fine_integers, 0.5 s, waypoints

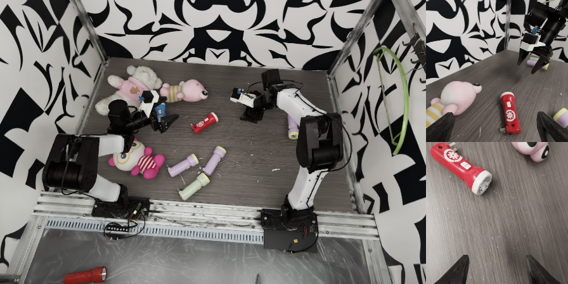R 403 -130 99, 24 49 -84, 96 -22 15, 59. L 342 157 175, 59 -80 -10, -81 -59 1, 86. Camera -186 -24 918, 47 1 -88, 7 -100 2
40327,-13028,9896,-21563,-17955,-7639,5939,34212,15741,17471,17496,-8772,15796,8648

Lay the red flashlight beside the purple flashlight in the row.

38117,281,10038,-10865,-24812,-5764,5964,34204,15739,17465,17496,-8772,15793,8737
